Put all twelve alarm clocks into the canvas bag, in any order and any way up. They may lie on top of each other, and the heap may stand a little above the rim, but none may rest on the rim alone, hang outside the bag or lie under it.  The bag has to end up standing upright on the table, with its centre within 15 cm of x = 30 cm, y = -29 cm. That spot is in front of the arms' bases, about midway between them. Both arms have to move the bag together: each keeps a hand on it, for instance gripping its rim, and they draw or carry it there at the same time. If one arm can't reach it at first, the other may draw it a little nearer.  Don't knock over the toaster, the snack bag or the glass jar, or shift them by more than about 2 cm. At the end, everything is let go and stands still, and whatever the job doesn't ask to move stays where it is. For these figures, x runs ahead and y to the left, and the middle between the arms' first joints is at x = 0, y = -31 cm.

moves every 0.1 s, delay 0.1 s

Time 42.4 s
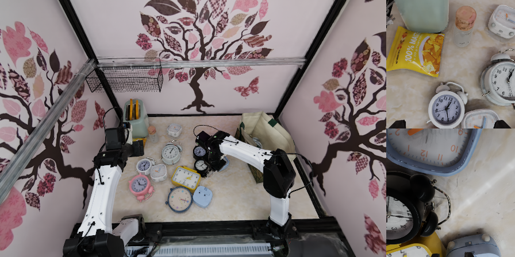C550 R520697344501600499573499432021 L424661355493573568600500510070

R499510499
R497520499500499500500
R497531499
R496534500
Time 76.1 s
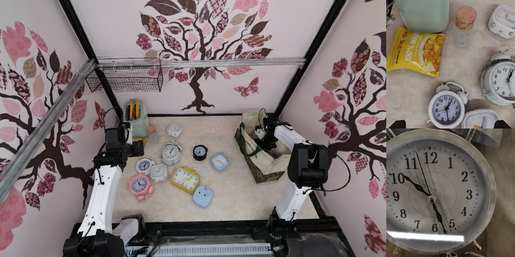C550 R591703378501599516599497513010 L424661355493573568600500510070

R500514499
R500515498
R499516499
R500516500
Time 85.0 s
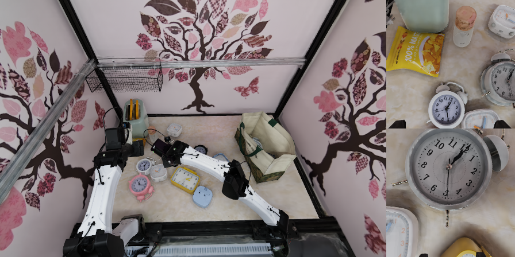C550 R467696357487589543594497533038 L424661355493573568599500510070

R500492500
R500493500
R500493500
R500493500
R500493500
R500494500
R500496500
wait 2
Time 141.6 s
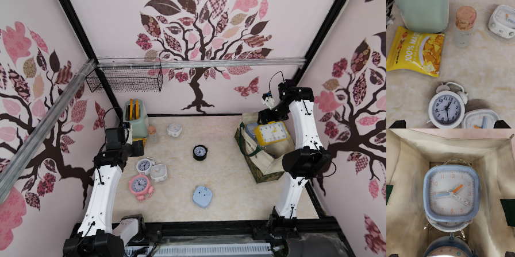C550 R587657391488595530596503529083 L424661355493573568599500510070

R497515500500494499490
R496519497500494499490
R496514496500495499490
R498507491502496499490
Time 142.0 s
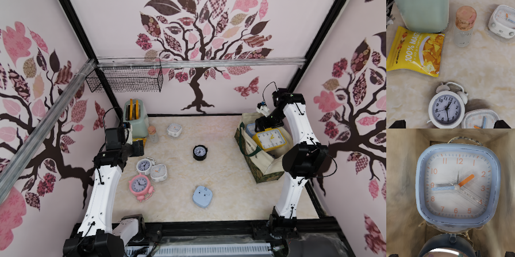C550 R587671388487598517594506533083 L424661355493573568599500510070

R499501488504496498490
R500505478502496497490
R501501477503496497490
R502495482505496497490
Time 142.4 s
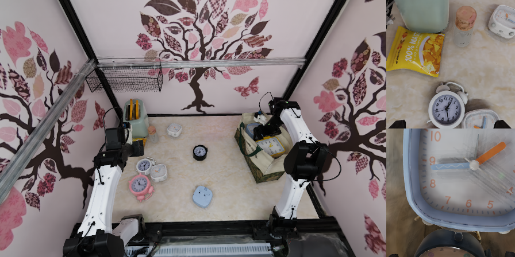C550 R587680383488599509593508535083 L424661355493573568599500510070

R502487491508497497490
R502488497508498498490
R501491498507498498490
R501493498506499499490
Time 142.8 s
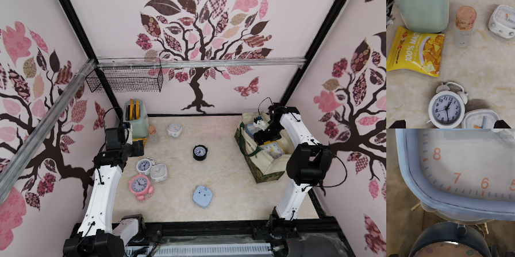C550 R588685377489599507592507538083 L424661355493573568599500510070

R501492499506499499490
R501489500507499499490
R500488500507499499490
R500490499506499499490
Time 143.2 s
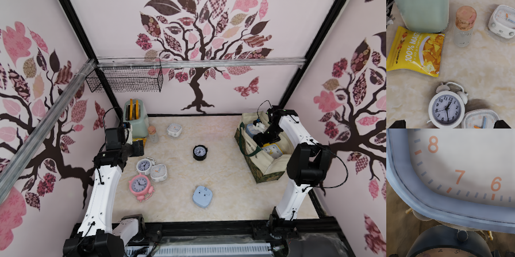C550 R588688377490599507592507538083 L424661355493573568599500510070

R500493498505499499490
R500495498504499500490
R501495498503499500490
R500495498
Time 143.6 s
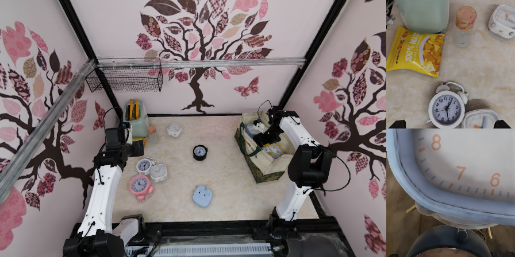C550 R588688376490599510592506539083 L424661355493573568599500510070

R499495497
R499495497
R499495497
R499495497
R499495497
R500495497
R500495498
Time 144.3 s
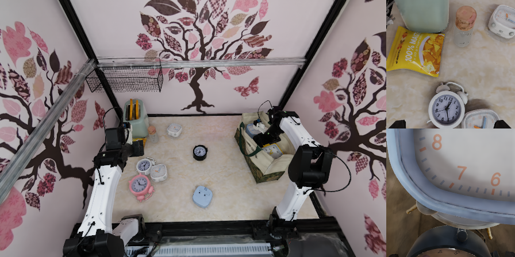C550 R588688376490599510592505539083 L424661355493573568599500510070

R499495499
R499495499
R500496499
R500496499
R500496499
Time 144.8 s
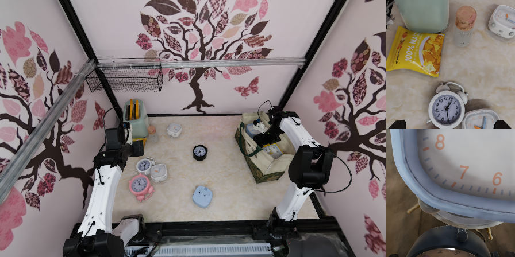C550 R588688376490599511592505539083 L424661355493573568599500510070

R500496499
R501496499
R501496499
R501497500
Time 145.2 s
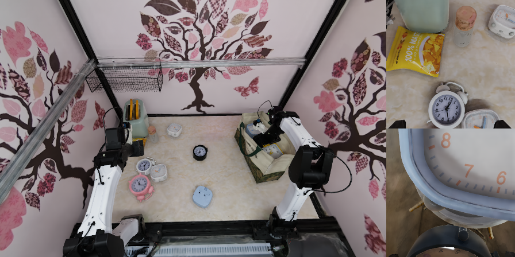C550 R587688376489599511591505541083 L424661355493573568599500510070

R501498500
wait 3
R500502501
R500505501
R500507501
R500510501
R501513501
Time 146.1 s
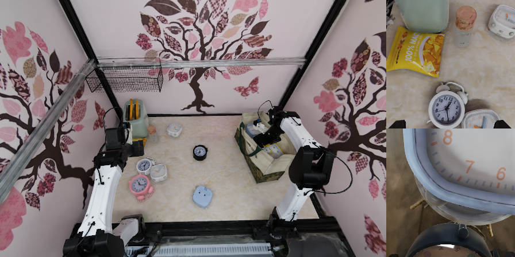C550 R587687376490599511591505541083 L424661355493573568599500510070

R500500500500500500490
hold
hold
hold
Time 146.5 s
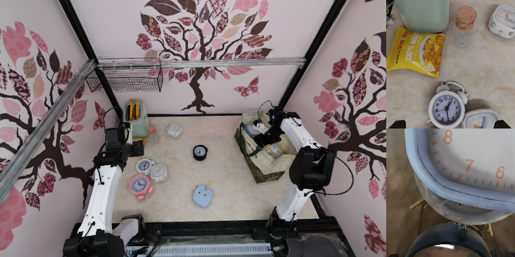C550 R587687376490599512591504541083 L424661355493573568599500510070

R500501500500500500514
R500501500500500500508
R500501500500500500507
hold
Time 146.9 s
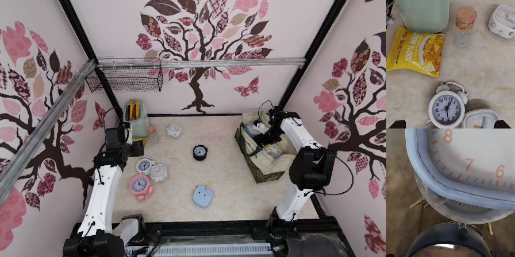C550 R588687376490599512591504541090 L424661355493573568599500510070

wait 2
R500495501499501500500
R501489502
R501474503500502501500
R501464506502501502500
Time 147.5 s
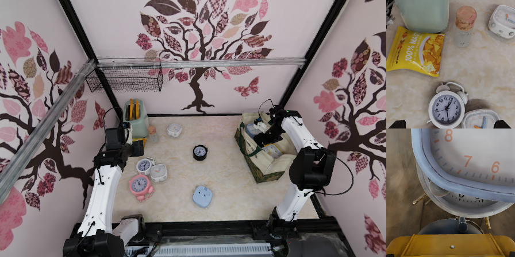C550 R588683375490599512591504541090 L424661355493573568599500510070

R498461504503501503500
R495462502503501504500
R487463497503501505460
R479459496505501506460
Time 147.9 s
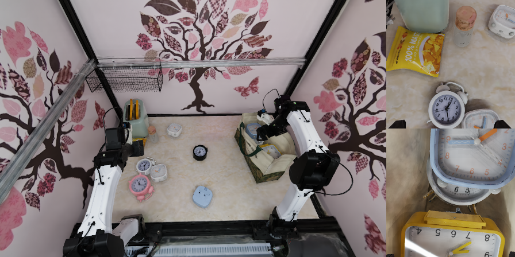C550 R587668377490598518592502540081 L424661355493573568599500510070

R468466494505501506460
R459472492505500506481
R458479492504500505490
R458485494504501505500
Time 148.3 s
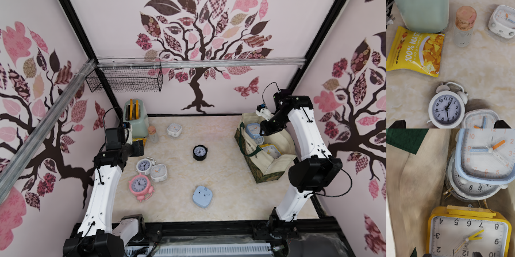C550 R580658374487597522591503540033 L424661355493573568599500510070

R457489495504502504500
R459493496504502504500
R458498495503502503500
R459503496503503502500
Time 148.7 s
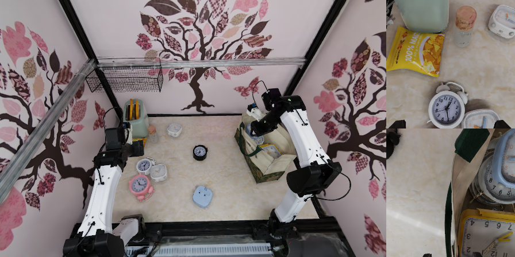C550 R566654369484596523591505542033 L424661355493573568599500510070

R456505498503503502500
R467505503504503502500
R468505504504503502500
R466507503504503502500
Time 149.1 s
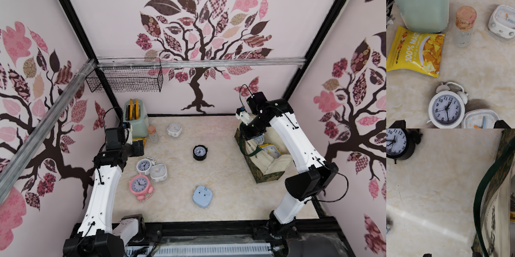C550 R554656365483596522590506543033 L424661355493573568599500510070

R459508501504502502500
R463507502504501502500
R464508502504502502500
R463511503504503502500
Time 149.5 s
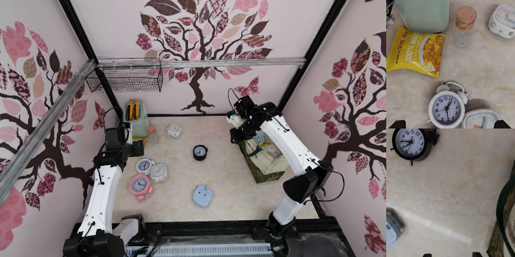C550 R543657361483596522590506544033 L424661355493573568599500510070

R458516501503503502500
R463514502503502502500
R463516504502502503500
R461520504502503502500
